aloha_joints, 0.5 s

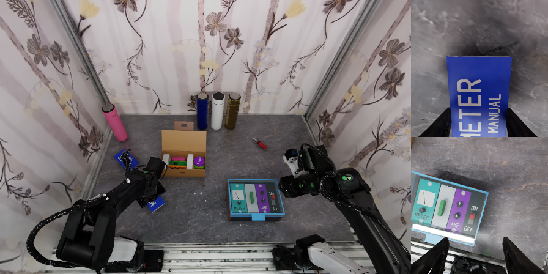R joints 13 56 63 -72 0 -1, 203 -252 210, 39 10 -91, 25 -97 0, 68. L joints -14 80 41 -43 -11 -55, 238 281 35, 19 17 -97, 65 -76 0, 63. Camera -116 62 882, 62 -2 -78, -1 -100 1
[-0.237, 1.395, 0.707, -0.742, -0.197, -0.953, 0.63, 0.235, 0.978, 1.097, -1.261, -0.006, -0.010, 0.67]

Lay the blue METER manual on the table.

[-0.231, 1.435, 0.679, -0.684, -0.184, -0.942, 0.57, 0.235, 0.978, 1.097, -1.261, -0.006, -0.010, 0.67]
